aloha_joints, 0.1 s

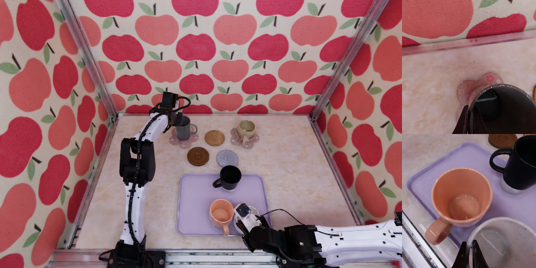R joints 85 55 23 -18 30 31, 106 -63 99, 55 50 -67, 68 -73 1, 8. L joints -9 134 117 -33 -1 -1, 604 206 120, 64 -9 -77, -14 -99 -1, 7. Camera -128 77 882, 64 0 -77, 0 -100 0
[-0.162, 2.331, 2.049, -0.585, -0.023, -0.023, 0.07, 1.489, 0.967, 0.403, -0.311, 0.528, 0.533, 0.08]

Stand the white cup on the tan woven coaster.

[-0.164, 2.332, 2.063, -0.686, -0.025, -0.024, 0.37, 1.489, 0.967, 0.403, -0.311, 0.528, 0.533, 0.00]
